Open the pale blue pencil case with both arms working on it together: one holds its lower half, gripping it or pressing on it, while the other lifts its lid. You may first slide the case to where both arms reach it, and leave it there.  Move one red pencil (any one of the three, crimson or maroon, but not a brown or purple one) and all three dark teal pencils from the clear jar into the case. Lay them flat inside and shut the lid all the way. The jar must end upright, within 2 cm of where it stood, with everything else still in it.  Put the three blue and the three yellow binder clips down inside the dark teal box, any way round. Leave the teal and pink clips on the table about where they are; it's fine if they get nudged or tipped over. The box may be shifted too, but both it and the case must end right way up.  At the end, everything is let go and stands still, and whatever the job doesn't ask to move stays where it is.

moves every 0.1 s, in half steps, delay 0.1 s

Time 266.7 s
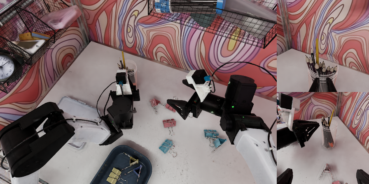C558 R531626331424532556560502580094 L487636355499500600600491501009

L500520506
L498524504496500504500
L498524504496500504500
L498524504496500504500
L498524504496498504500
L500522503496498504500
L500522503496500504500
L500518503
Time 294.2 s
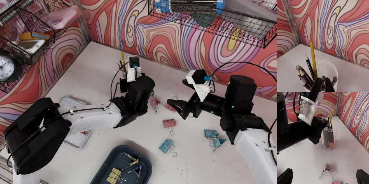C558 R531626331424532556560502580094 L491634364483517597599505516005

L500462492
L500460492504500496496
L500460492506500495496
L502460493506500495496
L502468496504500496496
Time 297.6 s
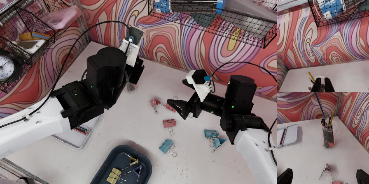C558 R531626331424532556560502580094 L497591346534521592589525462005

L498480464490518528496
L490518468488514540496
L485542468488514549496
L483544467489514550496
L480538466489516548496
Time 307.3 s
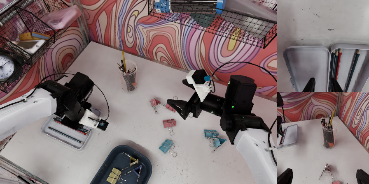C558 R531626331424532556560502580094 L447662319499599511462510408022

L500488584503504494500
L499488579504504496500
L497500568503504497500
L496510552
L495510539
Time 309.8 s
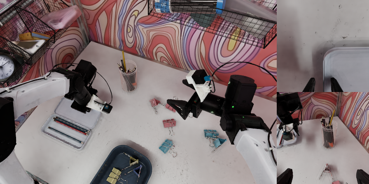C558 R531626331424532556560502580094 L449671338505599512461513409022

hold
hold
hold
hold
L501500501500500497478
L501500501500500497478
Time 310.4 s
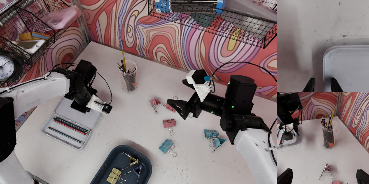C558 R531626331424532556560502580094 L448671338504599512461513409014

L503500500499500499494
hold
hold
hold
hold
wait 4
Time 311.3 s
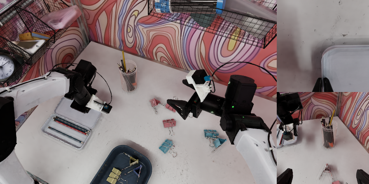C558 R531626331424532556560502580094 L448671338504599512461512409002

L501490499512500495499
L501480499522500488499
L499474493530500486499
L499470493535500485499
L499470496536500483499
L500468497536500483499
L499468499536500483499
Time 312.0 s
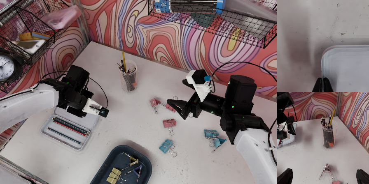C558 R531626331424532556560502580094 L448667336511595528462531413002

L499468499536498483499
L497468497538498482499
L497466497538498482499
L497468494538498482499
L497468494538498482499
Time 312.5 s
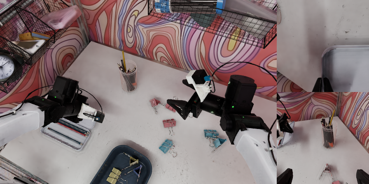C558 R531626331424532556560502580094 L447663334520586548466552422002

L496468493539500481499
L496468493539500481499
L495468491539500481499
L496470490539500481499
L495470488539498481499
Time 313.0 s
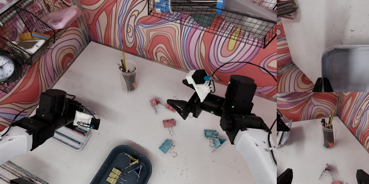C558 R531626331424532556560502580094 L445659331528571565472571435002

L495470488539498481499
L494470487539498481499
L494470487539498481499
L496476493530498486499
L496476493528498486499
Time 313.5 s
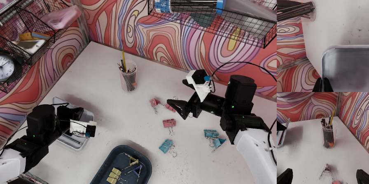C558 R531626331424532556560502580094 L444655328534552578479585452002

L495478491526498487499
L492476488528498486499
L492476485528498486499
L492476485529498484499
L492478485529498484499
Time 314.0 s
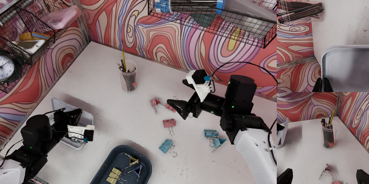C558 R531626331424532556560502580094 L443654326537539584484592464002

L495478491522498488499
L497478497516498491499
L497478500513498494499
L496484498510496493499
L496484498509496495499
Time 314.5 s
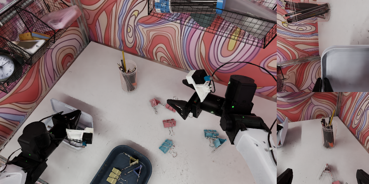C558 R531626331424532556560502580094 L443653324538532587487595471002

L496484498509496495499
L497484500507496496499
L496486501507496496499
L496488504504496496499
L496488504
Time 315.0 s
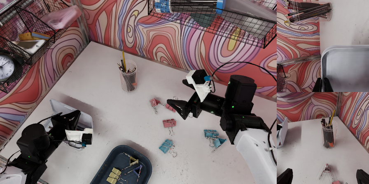C558 R531626331424532556560502580094 L443653324538529588489596473002

L498490504
L500492503
L500496503
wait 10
L501498501501502501514
L501498501501502501510
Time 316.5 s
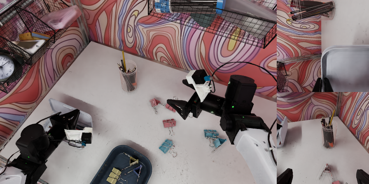C558 R531626331424532556560502580094 L442652324537528589490596474003

L498498491487502506507
L494496481474502513500
L491494475461502516500
L489520470445502523500
L486550464431500528500
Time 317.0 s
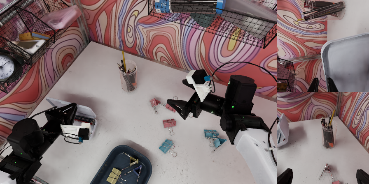C558 R531626331424532556560502580094 L442640325537528589489596475012

L484570455423500532500
L484564452423500532500
L481554452428500530500
L484552455444500524500
L487554455459502518500
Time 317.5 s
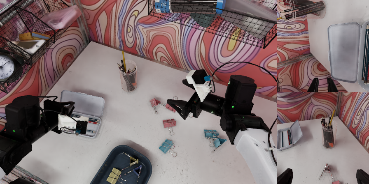C558 R531626331424532556560502580094 L441639324531559574478580445012

L489552458471502513500
L494540470481502509500
L497528479487502506500
L497524481490502507500
L497520484491502505500
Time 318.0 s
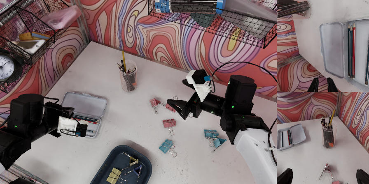C558 R531626331424532556560502580094 L440644320528569567474572436012

L498516489494502503500
L499510493
L500508497
L500506497
L500506497
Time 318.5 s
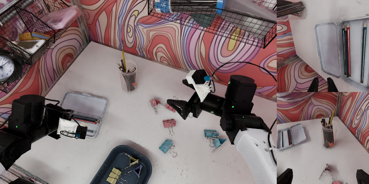C558 R531626331424532556560502580094 L439645319527571565472570434012

L500504500
hold
hold
hold
L514510525487496504510
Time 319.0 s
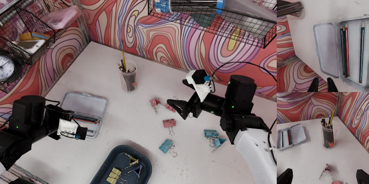C558 R531626331424532556560502580094 L439646319527572564472569434012

L529522547473492509510
L539524570463488512506
L537522577461484514500
L530516572464480514500
L529516568464478514500
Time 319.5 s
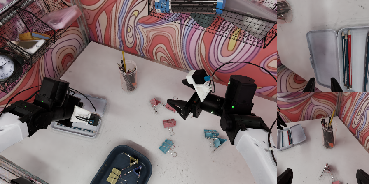C558 R531626331424532556560502580094 L446653329520586548469552420022

L528526564458480516500
L527532557454480518500
L524536551452480519500
L521536538452482519500
L508530512461486516500
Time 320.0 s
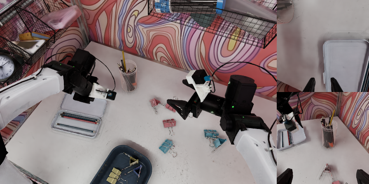C558 R531626331424532556560502580094 L455658347510596527475529408022

L498532491472490514500
L492536483480492510500
L494526487487494509500
L497530497493496507500
L499526499494496505500
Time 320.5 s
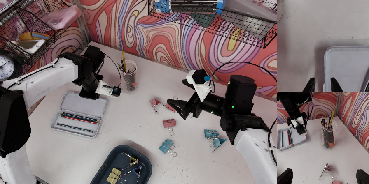C558 R531626331424532556560502580094 L456664349504599515478515404022

L499528501497498506500
L499528499496498504500
L497528497496498504500
L496530496494498505500
L495534494494498505500
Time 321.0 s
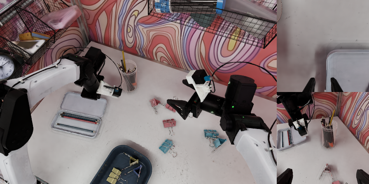C558 R531626331424532556560502580094 L456666350505599516478516404022

L495536494494498505500
L496536493494498505500
L495528494494498505500
L495522494494498505500
L495518491494498505500
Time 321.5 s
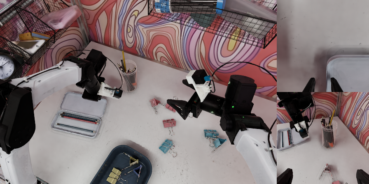C558 R531626331424532556560502580094 L456669350505599515478516404022

L495516491494498505500
L495516491494498505500
L493516490494498505500
L495514491494498505500
L495510491496498504500
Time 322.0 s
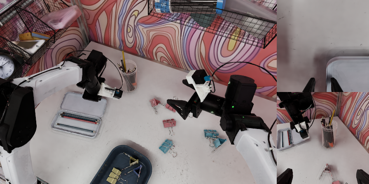C558 R531626331424532556560502580094 L456671350504599515478515404022

L496506493
hold
hold
hold
hold
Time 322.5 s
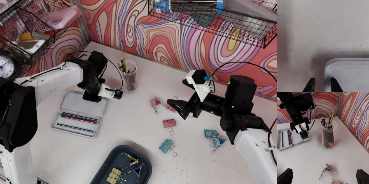C558 R531626331424532556560502580094 L456672350503599514479514403022

hold
hold
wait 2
L501498501500500500478
L501498501500500500478
L501498501500500500494
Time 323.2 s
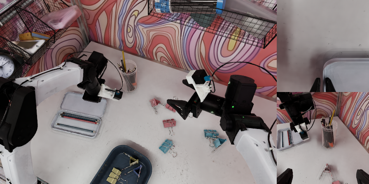C558 R531626331424532556560502580094 L456672349502599513479514403004

hold
hold
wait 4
L501496504
L501498504
L501496504
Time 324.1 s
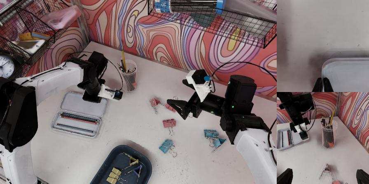C558 R531626331424532556560502580094 L456672349502599513479513403002

L500498503
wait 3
L500488500514500498499
L499478499527500494499
L496468493539500492499
L497464494544500489499
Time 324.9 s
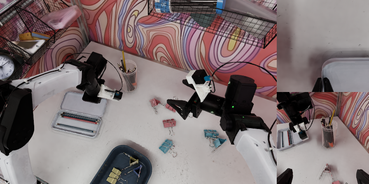C558 R531626331424532556560502580094 L456671348504598519479519404002

L501460501549500488499
L502458509553500487499
L501456507554498489499
L503456506556498487499
L501458504556498487499
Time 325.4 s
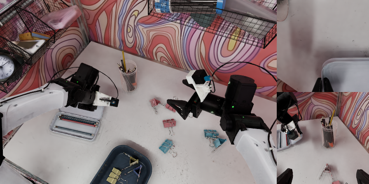C558 R531626331424532556560502580094 L455665345509590543480544413002

L501458501556498487499
L500460500553498487499
L500462497553500487499
L499462496553500487499
L499464493552500488499
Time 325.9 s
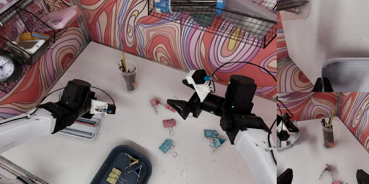C558 R531626331424532556560502580094 L454660342514572568484569429002

L499466490549500488499
L498468489547500490499
L498470486544500489499
L497470484543500491499
L497470484540500491499
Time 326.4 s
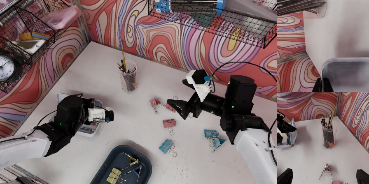C558 R531626331424532556560502580094 L453656339518551584489586450002

L495470483539502492499
L497472484536502492499
L495474486534500493499
L496474487531500493499
L495474486531500493499
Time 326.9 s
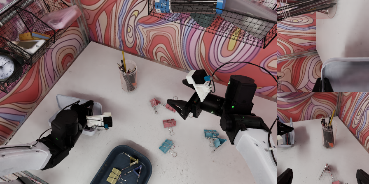C558 R531626331424532556560502580094 L453655336520535592492594466002

L495474486529500493499
L495474486529500493499
L495474488522500494499
L495474491517500495499
L495474494513500496499
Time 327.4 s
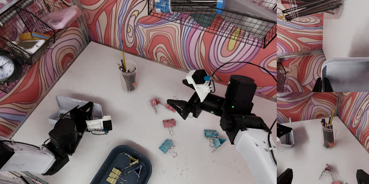C558 R531626331424532556560502580094 L453654334521525595494597476002

L495476494513500496499
L495476494511500498499
L495478494511500498499
L497480497509500498499
L497482500507500496499
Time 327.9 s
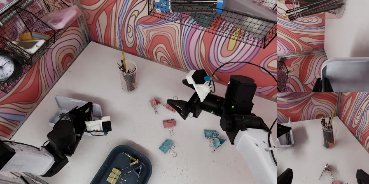C558 R531626331424532556560502580094 L452653333521522595494598479002

L499486501506500497499
L499488501
L499492501
L499492501
L499494501
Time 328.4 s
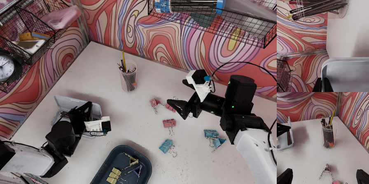C558 R531626331424532556560502580094 L452652333522520596495598481002

hold
hold
hold
hold
L500502500500498500514
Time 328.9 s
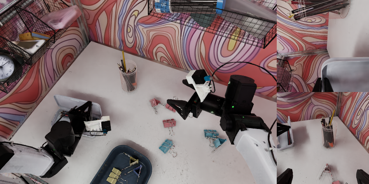C558 R531626331424532556560502580094 L452651333522519596495598482002

L500504500500498500512
L499504499500500500508
L500506494
L499508487
L498506483
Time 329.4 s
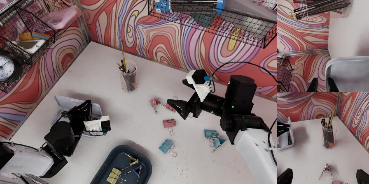C558 R531626331424532556560502580094 L452651333521518596496598482014

L498504483
L499502484
L498506483
L500506482
L501508486
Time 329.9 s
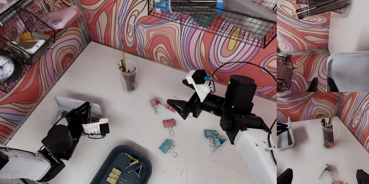C558 R531626331424532556560502580094 L451650330522517596496599484014

L500514492494500503500
L500520494493500504500
L500522494493500504500
L500522494493500504500
L500520494493500504500
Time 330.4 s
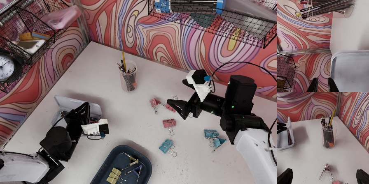C558 R531626331424532556560502580094 L451648329522515596497599485014

L502520496493500504500
L500518497493500504500
L500514497494500503500
L500508500
hold
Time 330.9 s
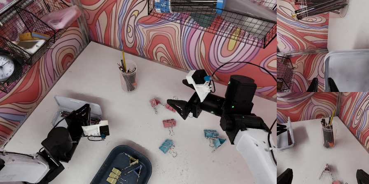C558 R531626331424532556560502580094 L451651329521519596495598482014

hold
hold
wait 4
L500482500
L500468500
L500452500
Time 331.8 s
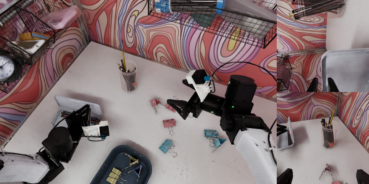C558 R531626331424532556560502580094 L451651328521520596494598481014

L501448501
L501460501
L499468501493500504500
L496478501481500506500
L494482503474500507500
